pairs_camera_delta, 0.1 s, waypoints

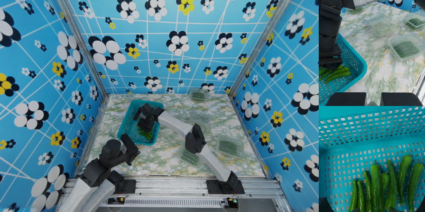R -86 165 946, -48 43 76, 31 -73 61, 50. L -113 255 702, 66 -9 74, 63 59 -50, 0. Camera 875, -1 -64 -77

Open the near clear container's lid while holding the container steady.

R: position x=-1 y=-1 z=-3 rotation rx=-0.1 ry=-0.6 rz=+0.2 grip=-1 | L: position x=+1 y=-1 z=+0 rotation rx=-0.1 ry=+0.0 rz=-0.1
